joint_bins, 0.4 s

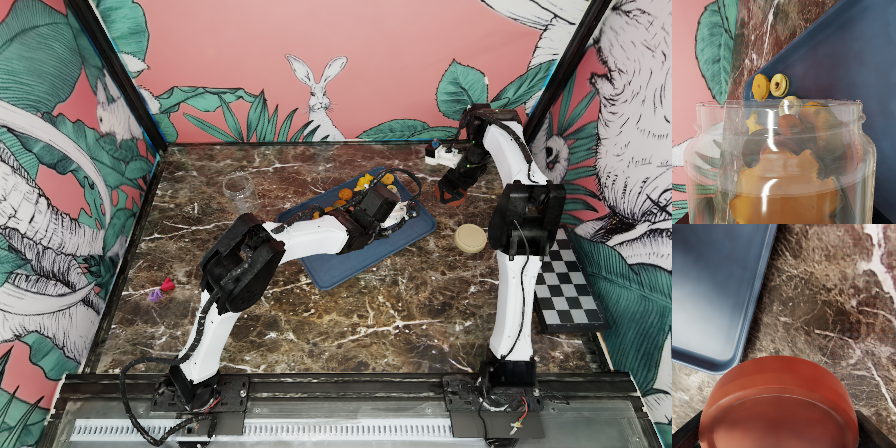R joints -1 136 130 -80 -9 -49, 477 -289 95, 5 15 -99, 74 -67 -7, 83. L joints -49 125 87 -3 -27 47, 427 -80 89, 77 -22 -60, -63 -20 -75, 82. Camera -139 8 871, 55 1 -83, 0 -100 -2

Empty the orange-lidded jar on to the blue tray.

125 153 139 139 143 141 115 124 148 171 77 108 142 113
